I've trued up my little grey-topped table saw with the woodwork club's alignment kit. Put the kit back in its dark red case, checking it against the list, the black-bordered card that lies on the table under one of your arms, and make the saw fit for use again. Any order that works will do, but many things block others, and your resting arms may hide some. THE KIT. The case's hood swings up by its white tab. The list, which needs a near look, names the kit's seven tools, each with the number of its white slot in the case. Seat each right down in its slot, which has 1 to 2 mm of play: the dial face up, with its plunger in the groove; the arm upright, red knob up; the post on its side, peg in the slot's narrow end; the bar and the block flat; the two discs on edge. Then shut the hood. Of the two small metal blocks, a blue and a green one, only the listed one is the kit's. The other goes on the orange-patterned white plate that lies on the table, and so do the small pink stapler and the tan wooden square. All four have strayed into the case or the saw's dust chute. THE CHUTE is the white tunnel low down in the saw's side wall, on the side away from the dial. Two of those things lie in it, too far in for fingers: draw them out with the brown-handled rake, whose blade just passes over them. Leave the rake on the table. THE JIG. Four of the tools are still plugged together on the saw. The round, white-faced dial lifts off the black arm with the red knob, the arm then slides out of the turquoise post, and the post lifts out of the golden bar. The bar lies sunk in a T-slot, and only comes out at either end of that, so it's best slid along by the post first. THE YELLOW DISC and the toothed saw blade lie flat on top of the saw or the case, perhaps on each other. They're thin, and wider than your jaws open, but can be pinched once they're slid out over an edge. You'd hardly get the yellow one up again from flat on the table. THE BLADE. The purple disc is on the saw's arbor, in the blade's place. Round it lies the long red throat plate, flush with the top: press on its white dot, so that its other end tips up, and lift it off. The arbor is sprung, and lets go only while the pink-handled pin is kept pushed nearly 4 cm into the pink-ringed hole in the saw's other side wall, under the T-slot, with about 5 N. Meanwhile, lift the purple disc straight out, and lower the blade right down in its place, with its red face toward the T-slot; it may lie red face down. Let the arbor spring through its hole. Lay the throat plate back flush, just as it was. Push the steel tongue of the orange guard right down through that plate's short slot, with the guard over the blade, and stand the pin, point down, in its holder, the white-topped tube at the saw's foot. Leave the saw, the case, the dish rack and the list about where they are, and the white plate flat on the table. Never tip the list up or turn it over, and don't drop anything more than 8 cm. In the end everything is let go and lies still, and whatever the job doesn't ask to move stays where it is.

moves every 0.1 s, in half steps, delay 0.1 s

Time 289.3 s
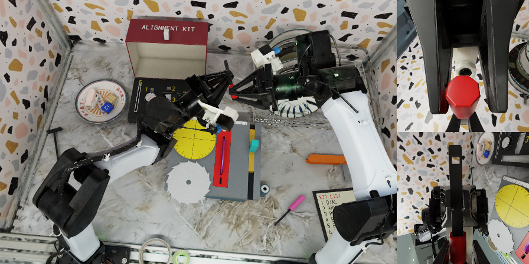C565 R524645340408538506538593501025 L525642354579468552535593504009

hold
hold
hold
hold
hold
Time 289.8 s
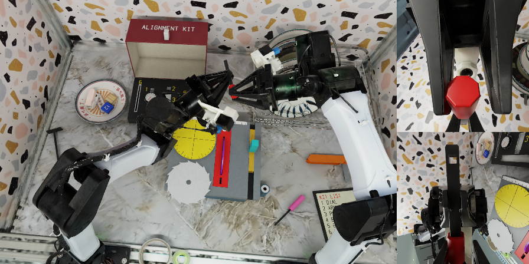C565 R524645340408538506538593501025 L525642354579468552536593504009

hold
hold
R521494484496496500500 L486520525475496492491
R541492466492492501500 L475538553454490484491
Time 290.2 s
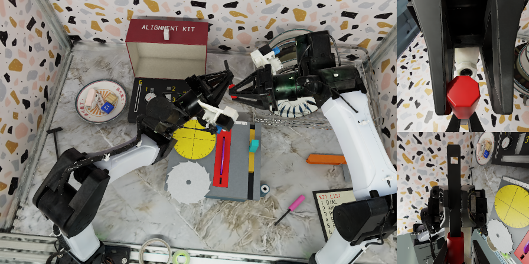C565 R524645340408538506538593502025 L525642354579468552536593502009

R561482468496492500500 L442562588436478476491
R575474481502494500500 L408582619423464473491
R582484500530494495500 L374592634421452469491
R581498507551492491500 L361598627421448467491
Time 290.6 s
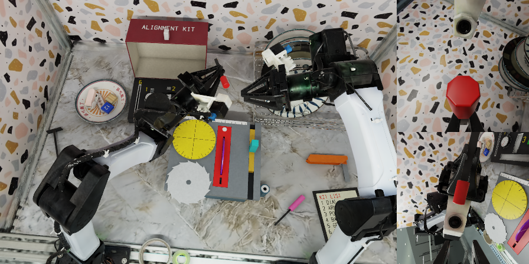C565 R532641338408538505539592508025 L517648364571474566547587483010

R564532502575480481509 L353604610422446463491
R550554501594470471509 L348610598424444461491
R535572489599462465505 L341622583424438455491
R529574485605456460500 L336630571423434449491
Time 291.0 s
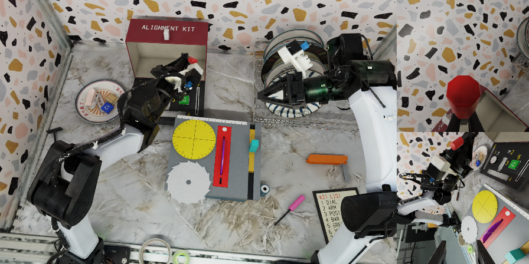C565 R541648339410542510543581540033 L495659381547490588568567472010

R524574480605452460500 L348640554424432441491
R524578478601448461500 L361646541424432435491
R524578474591448464500 L408646528430438434491
R523578470583450464500 L448636523438444433491
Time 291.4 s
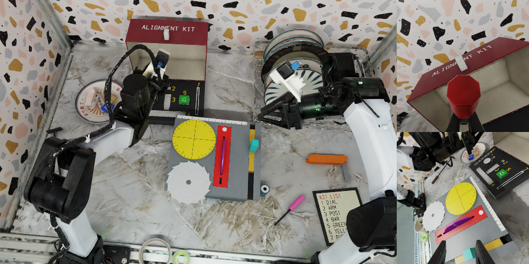C565 R544662335415552510538547580033 L474676390517514598592534479010

R523570468570454470500 L500616522453458444491
R523558468560460472500 L534602519464472455491
R521548470550464477500 L551588511473486470491
R519544468540470480500 L551578507480492482491
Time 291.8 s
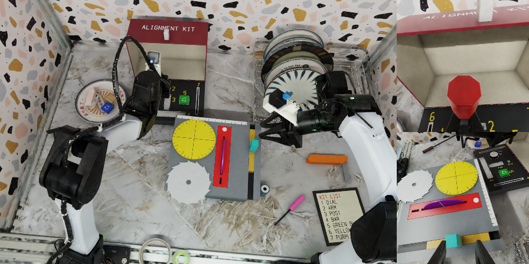C565 R546674330420560509522514597033 L474694394505534594600504493010

R517532470525480486500 L528560503487496493491
R514524473511490489500 L514548505492496501491
R512510481503496494500 L500528504494498505491
R511504487 L497510506
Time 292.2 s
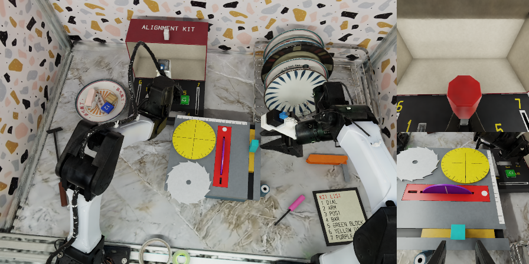C565 R547680326423563509510499599033 L481705394507541591600497493010

R509498491 L495498507
R507498489496502496500 L497494506
R507498489494504497500 L496496504
R509498491494504497500 L496496504
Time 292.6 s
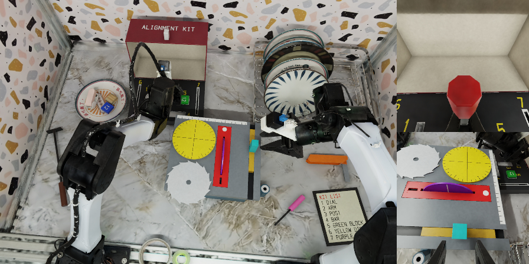C565 R547680325423563509509497600033 L481705394507542591600497493010

R507498489494504497500 L496498504
R505500489494502499500 L496502502
R503500492494502499500 L496506498
R502500496 L496508498
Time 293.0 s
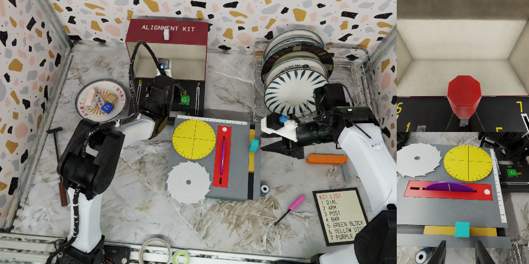C565 R548680324424564508509498600033 L481704395506540591600497494010

L498508498
L498506498
L500504498
hold
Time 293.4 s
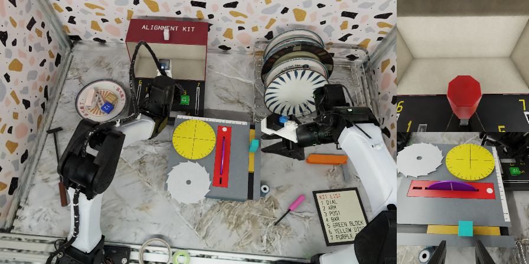C565 R548680324424565507509500600033 L480705394506542591600499494010

hold
R500500504
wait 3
L496500500498498498491
L494500503494498499491
L496500502494498499491
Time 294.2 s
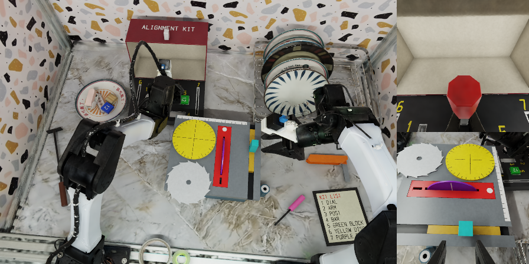C565 R548680324424565507510500600033 L480705394505542591600500494010

L496496504
L496492504
L496492504
L496492504
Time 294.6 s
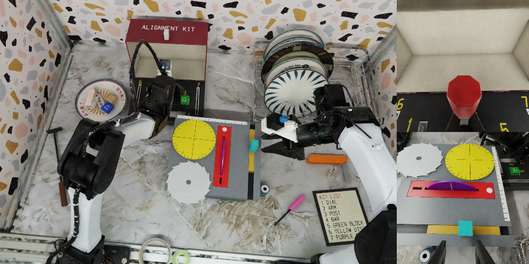C565 R548680324424565507510500600033 L480706394505545589600501494010

L497490506
L496492504
L498494502
L502496500
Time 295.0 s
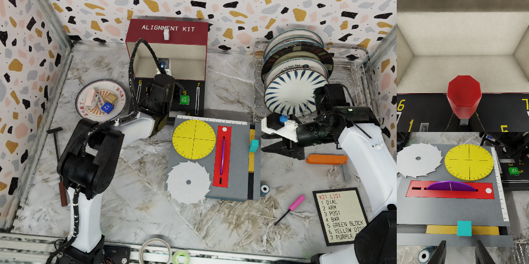C565 R548680324424565508510500600033 L480705395505544589600499495010

L502496500
L502496500
L502496500
L502496500
L502496500
L502496500
L502496500
L502496500
hold
L502500500
L502504500
L500508500498500502491
L500512500
L500516500
L500518500
L500522498496500502491
L500526498
L500526498
L500526498
L500526498
L500526498
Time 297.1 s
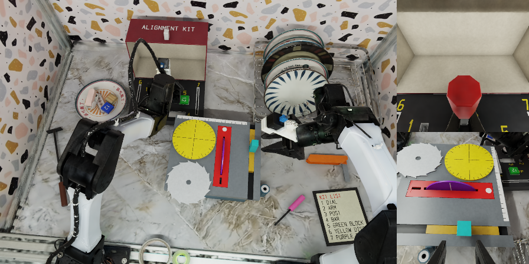C565 R548680324424565508510500600033 L480706395505545589600499495010

L500522498
L500514500
L500510498
L500510498
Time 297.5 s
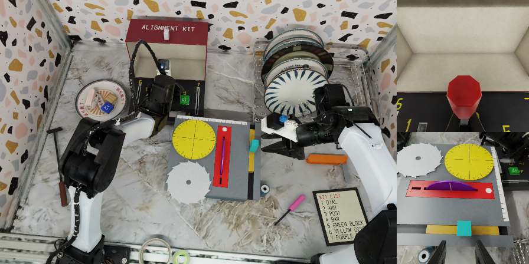C565 R548680324424565508510500600033 L480707395505545589600499495010

L500510498
L500510498
L500510496
L500508496
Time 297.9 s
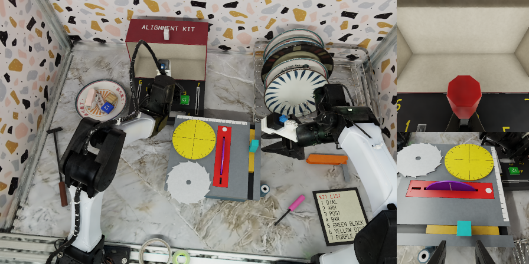C565 R548680324424565508510500600033 L480707395505545589600499495010

L500508496
L500508496
L500508496
L498508496
L498508496
L498506496
L500506496
L498506496
L498506496
L500512498500500500491
L502516502504500500491
L502530498502500500491
L500542496498500500491
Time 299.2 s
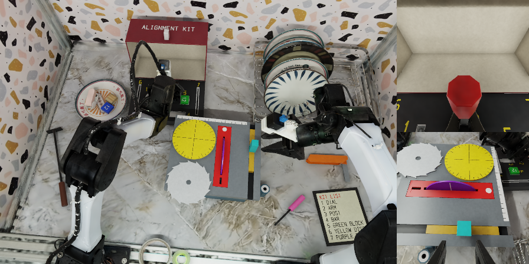C565 R548680324424565508510500600033 L480709395505545589600499495010

L498528496
L497514494
L499510494
L499510494
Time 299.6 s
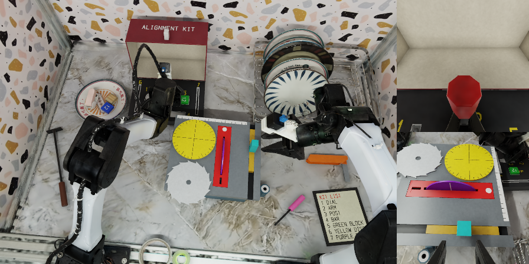C565 R548680324424565508510500600033 L480712395504546589600499496010

L499510494
L497510494
L500510496
L500510496
L500510496
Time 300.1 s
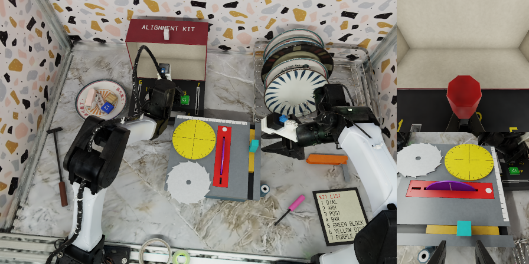C565 R548680324424565508510500600033 L480712395504544590600499496010

L500508496
L500506496
L500506496
L500506496
L498506496
L498506496
L500506496
L500506496
L500506496
L498506498
L500506496498500502514
L500506496498500502510
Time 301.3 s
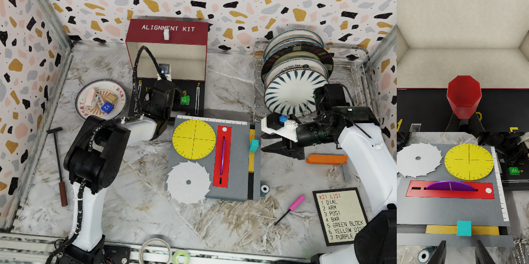C565 R548680324424565508510500600033 L480712395505544590600499496010

L500504498498500502508
L503482510506500497500
L503482510506500497500
L503482510506500497500
